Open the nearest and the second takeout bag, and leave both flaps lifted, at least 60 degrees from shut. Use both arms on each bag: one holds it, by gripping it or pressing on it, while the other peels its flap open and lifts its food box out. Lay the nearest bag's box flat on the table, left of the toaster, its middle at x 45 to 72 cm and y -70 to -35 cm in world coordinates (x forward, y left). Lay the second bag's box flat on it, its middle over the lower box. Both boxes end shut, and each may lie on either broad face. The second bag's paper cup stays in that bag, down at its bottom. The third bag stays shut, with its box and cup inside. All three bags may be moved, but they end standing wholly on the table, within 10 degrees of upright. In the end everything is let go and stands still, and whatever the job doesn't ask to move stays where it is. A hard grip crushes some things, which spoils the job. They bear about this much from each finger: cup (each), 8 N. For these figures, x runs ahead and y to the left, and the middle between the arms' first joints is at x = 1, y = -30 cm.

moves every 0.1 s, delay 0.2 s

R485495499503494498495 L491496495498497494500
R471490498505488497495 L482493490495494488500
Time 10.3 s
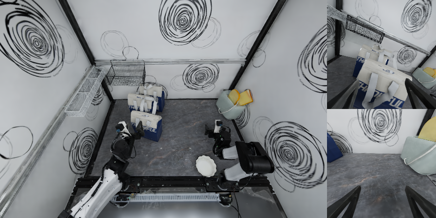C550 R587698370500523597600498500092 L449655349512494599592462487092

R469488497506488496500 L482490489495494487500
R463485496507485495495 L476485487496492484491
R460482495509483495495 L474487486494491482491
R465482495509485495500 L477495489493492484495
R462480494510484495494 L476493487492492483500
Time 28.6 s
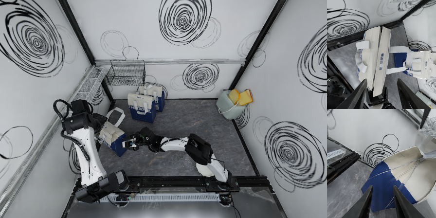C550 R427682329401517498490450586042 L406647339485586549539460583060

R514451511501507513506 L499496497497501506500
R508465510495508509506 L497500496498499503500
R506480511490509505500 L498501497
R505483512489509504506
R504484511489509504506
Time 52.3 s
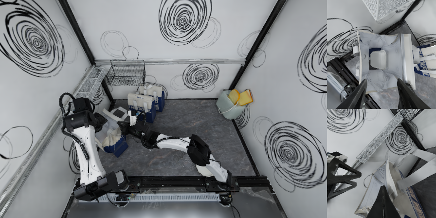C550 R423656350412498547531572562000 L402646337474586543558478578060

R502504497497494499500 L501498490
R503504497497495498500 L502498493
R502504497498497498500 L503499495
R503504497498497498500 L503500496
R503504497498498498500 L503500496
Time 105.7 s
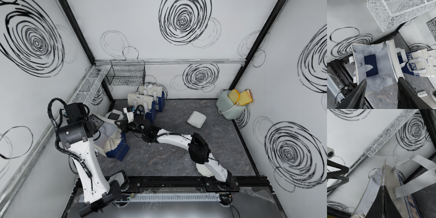C550 R421652349404502527521567571002 L403635330468578554555469577062

R499499499497489502500
R499499499497491502500
R500501501497492501500
R500501501498494501500
R500504500498495501500
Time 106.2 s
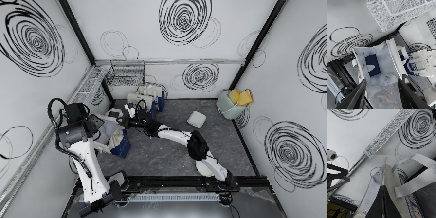C550 R421652353401501517513570571002 L403635330468578554555469577062

R500506499498497501500
R499507498498497501500
R498507498
R498507498
R499506499
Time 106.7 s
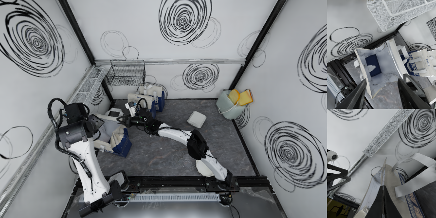C550 R422653354401501514510571570002 L403635330468578554555469577062

R499504498
R499504498
R499504498
R499504499
R499504499
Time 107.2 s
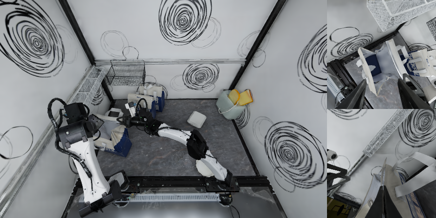C550 R422653354401501513510571570002 L403635330468578554555469577062

R500503500
R500502500
R500502501
hold
hold
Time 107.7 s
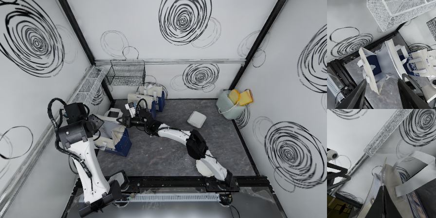C550 R422654354401500512508572569002 L403635330468578554555469577062

R500501500500501499539
R500501500500501499539
R500501500500500500523
hold
hold
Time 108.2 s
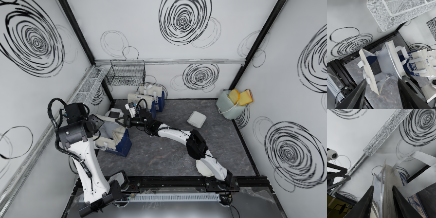C550 R422654354401500512508572569040 L403635330468578554555469577062

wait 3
R515500498
R530501497
R536494496
R542481499505501501500
R543482502507500501500
R540482501509500501500
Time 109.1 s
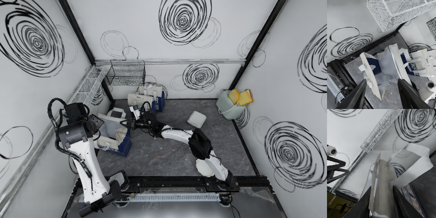C550 R429659353401502513510573568041 L403635330468578554555469577062

R540481505514499501500
R540480507519499500500
R538480507520499500500
R540479508522499500500
R541477508523498501500
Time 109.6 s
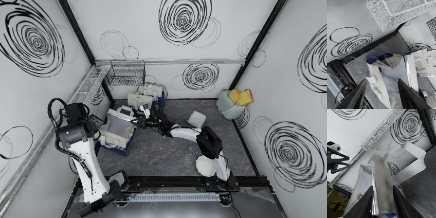C550 R445661357401504515514566574041 L403635330468578554555469577062

R539475506523498501500
R540472507525498502500
R541470507526498502500
R538470504525497502500
R536471506525497502500 L514500505502500496500
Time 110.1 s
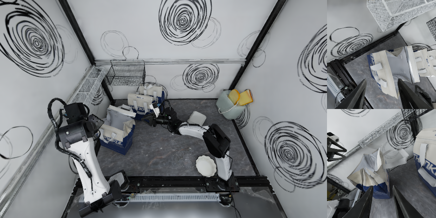C550 R460664364402507517518550585041 L403635330468578554555469577062

R534473507525497501500 L529500510505501491500
R532476507525497501500 L538500512506501488500
R530478510525497500500 L539500511507499487500
R527479512525497500500 L539500509507497486500
R524479512525497500500 L537500508507496486500
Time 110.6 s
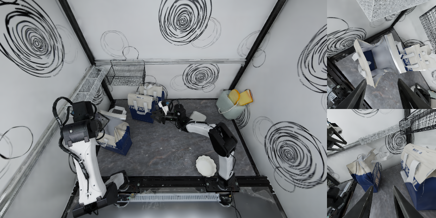C550 R475664371402506518519529594041 L412635334477578559556461573062

R521481515525498500500 L536502509507495486500
R517485519524498499500 L536505511507494485500
R514487521523498499500 L535506512507495486500
R510493527523498498500 L534506513507494486500
R507499529522498497500 L534505514508494486500
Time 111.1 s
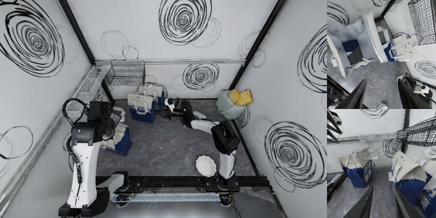C550 R485662380402503520520505598041 L430635338493575566551446567062

R505500529521498497500 L533505514508495486500
R504501530520499497500 L534506515509495486500
R504501531520499497500 L535506516509495486500
R504501531519499496500 L535506516509495486500
R504502532519499496500 L534506517509495486500
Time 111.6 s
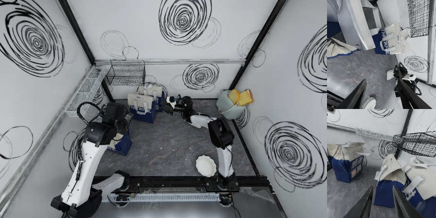C550 R488664393402501520520480596041 L447638343506570571540433562062

R503503531518499496500 L534506517509496486500
R502503528517499496500 L532506516509496486500
R501503518512499496500 L522502513508496489500
R496501510510499497500 L518501511507496491500
R491498505509499497500 L515500510507497492500
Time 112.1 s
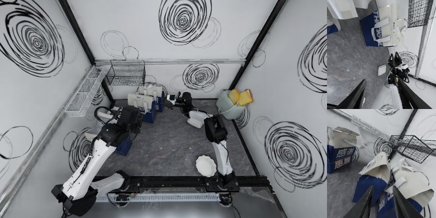C550 R490667406402500522519458589041 L462643348517563576529423557062

R488496504508499498500 L516503509506498493500
R489497504506500498500 L513505508504498494500
R489498502505500498500 L511503506504498495500
R489499501504500498500 L509504505503498497500
R488498501504500498500 L508506505502498498500
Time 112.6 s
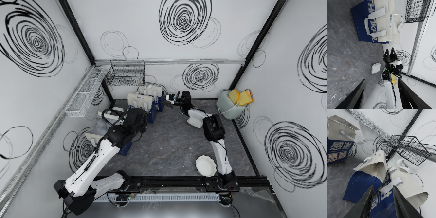C550 R489667409402500522518448583041 L469643351522555580520417552062

R488498501503500499500 L507507505502499498500
R489498501503500499500 L507508505
R489498500 L507509504501499499500
R491497500 L505507503
R492496499 L502507502
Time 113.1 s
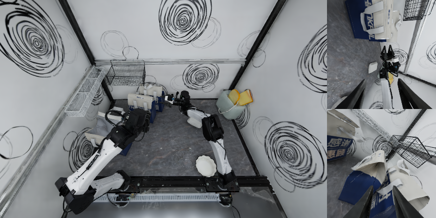C550 R487668410402500522518444581041 L472643352525552582516414549062

R493496499 L500507501
R493496499 L500507501
R493496499 L499508500
R494497498 L499508500
R496500499 L499507500
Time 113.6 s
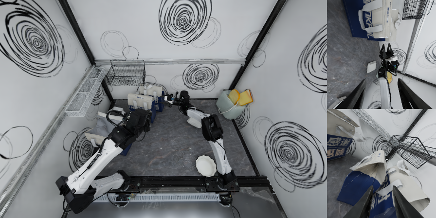C550 R486667411402500522518443580041 L474643353525550583514413548062

L500504500
L500502500
hold
hold
hold
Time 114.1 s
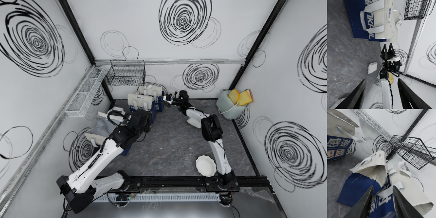C550 R485667410402501522517443580041 L473645353524551583515414549062

hold
R488499502501498500500
R477498504501497500500
R476499502500497500500
R476503499498497499500
R479505499498499498500
R482503503
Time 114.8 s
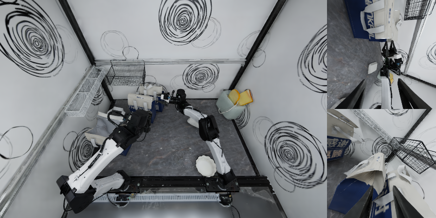C550 R479666412402500519516441579041 L473645353524551583515414549062

R488504502
R490504502
R491504502
R490503502
R489503501
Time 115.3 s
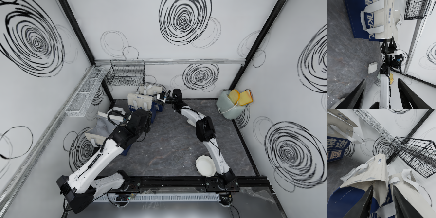C550 R473666413402501519515441580041 L473645353524551583515414549062

R489504500
R489503500
R492504500
R495503500
R498503499
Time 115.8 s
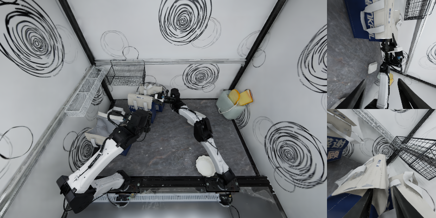C550 R469666414402501519515441580041 L473645353524551583515414549062

R499502499499500500494
R499501499499499500494
R499501499499499500488
R499501499499499500488
R499501499499499500488
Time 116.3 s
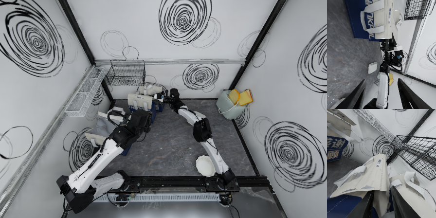C550 R469666414402501519515442580033 L473645353524551583515414549062

R499501499499500500488
R499501499499500500488
R499502499499500500490
R499502499499499500494
R499502499499499500494
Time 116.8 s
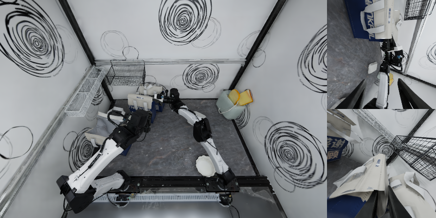C550 R468666414402501519515442580020 L473645353524551583515414549062

R499502499499500500494
R499502499499500500504
R500502500
R499502499
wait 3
R499487496
R498473491
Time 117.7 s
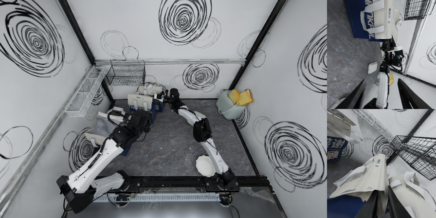C550 R468666414402501519515442580020 L473645353524551583515414549062

R499461486
R499450480
R509452469500498500500
R520454461502497501500
R527455461505497503500
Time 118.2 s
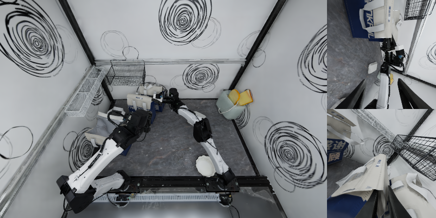C550 R467666411402504519514445583019 L473645353524551583515414549062

R529454462508497505500
R530456463510496506500
R532457462510496507500
R532456460510496507500
R533457461510496507504
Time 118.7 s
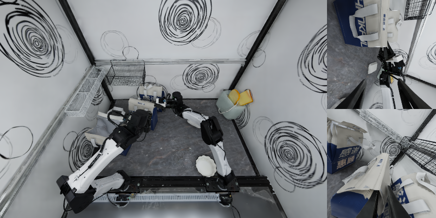C550 R474666396402509515509451587018 L473645353524551583515414549062

R534458463510496506500
R534460464511497506500
R534463464511497506500
R529463470511497507500
R523469476511498507500 L501512501
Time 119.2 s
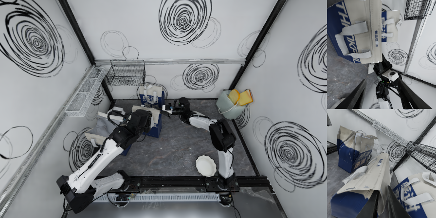C550 R483666379401509510505454588018 L473645353524551583515414549062

R520476482511499506500 L502524502
R516482488511500506500 L503529502
R513485494510500505500 L503520502502500498500
R510489499508500504500 L503508503505500496500
R509489501506501503500 L503497503506500495500
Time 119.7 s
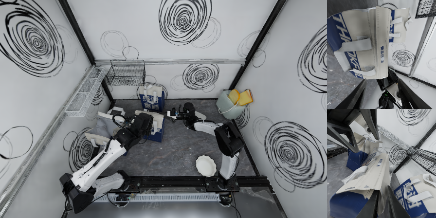C550 R489666370401506508504450587018 L474656353522556580519417553062

R509491503505501502500 L502496502505500496500
R509493504505501502500 L502496502505500496500
R508495504504502501500 L502499501504500497500
R508497505504502501500 L502501501503500497500
R508499506504502501500 L502499501503500497500
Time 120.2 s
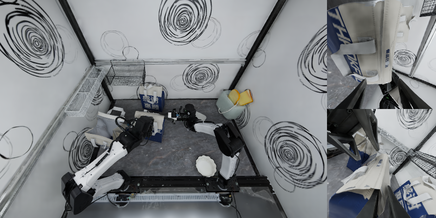C550 R489666368400503507504448585017 L474661353523554581517416551062

R508500506503502501500 L501499502503499497500
R508502507503502500500 L501500501503499498500
R507502507503502500500 L501498501503499498500
R507502507502502500500 L500495501503499498500
R507502507502502500500 L499492502503499498500
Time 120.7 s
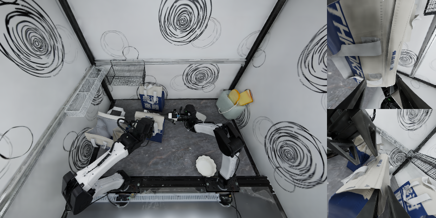C550 R490666368400502507505447585017 L475664353523554581517416551062

R507502507502502500500 L498492502503499498500
R507502508 L498493501503499499500
R507502508502502499500 L498493501503499499500
R507502507 L498494501
R505502506 L498496501
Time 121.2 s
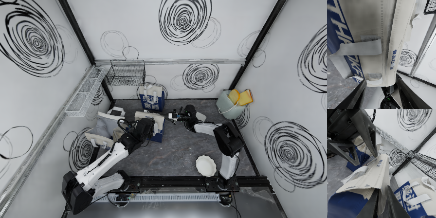C550 R490666368400502507505446584017 L476664353524553581516415551062

R504502505 L498498501
R502502504
R501502502
R500502502
R500502501
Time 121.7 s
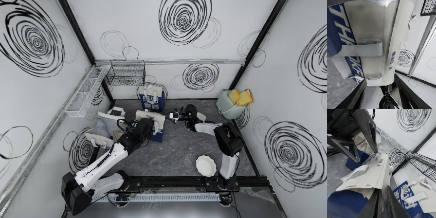C550 R491666369400501507505444583017 L475662354524551582515414549062

hold
hold
hold
L495498509500497500500
L491496518500495500500
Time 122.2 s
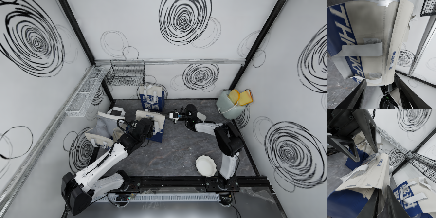C550 R491666369400502507505444582017 L475662354524551582515414549062

L494496527500495500500
L501495531
L508489526
L509485521501502498500
L509481517502502497500
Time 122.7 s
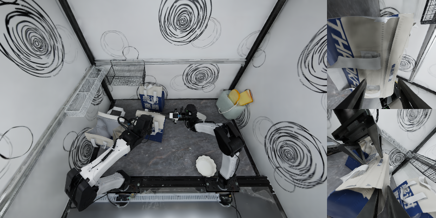C550 R491666369400502507505444583017 L472664360517553583514415551062

L509482516501502498500
R500501498 L509484515
R499501497 L508485514
R499501496 L508484511
R499501495 L509483508
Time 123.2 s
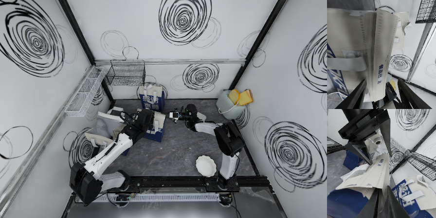C550 R492666371401502510507444582017 L475659366518551584513414549062

R499501495 L510483506
R498501495 L511478507
R498501495 L512474508
R497501494 L513470509502501497500
R497501494 L515478516497501498500
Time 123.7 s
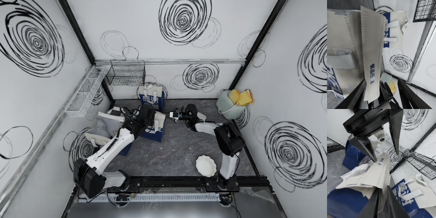C550 R492666371401502511508444582017 L476654369517554583514416552062

R498501495 L516492520490501501500
R498501496 L516503524485501503500
R498501496 L516510523482501503500
R498501497 L509511515480501503500
R499501497 L504511507478502503500
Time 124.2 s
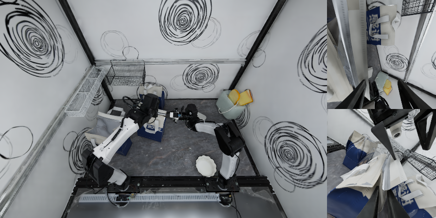C550 R492666371401502510507443582017 L483644377518555581515417553062

R499500499498500500526 L492511485474504503500
R500498502499500500526 L482511466471507503500
R500494503501501502516 L483514465475506503500
R500484505506501504500 L482514459473507504500
R500481507508501505500 L482514456471509504500
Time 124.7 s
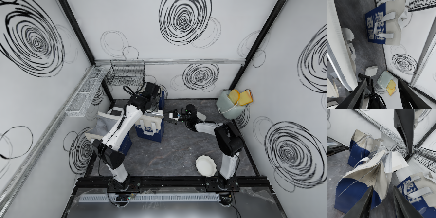C550 R492670370401507508504450587041 L482642379518570569519429568062

R500481507509501505500 L485513464476508503500
R514480503510501505500 L490515472481506503500
R528479500510501506500 L497518480486504502500
R538477496511501506500 L501513487490503501500
R543467495513501507500 L502509493493502500500
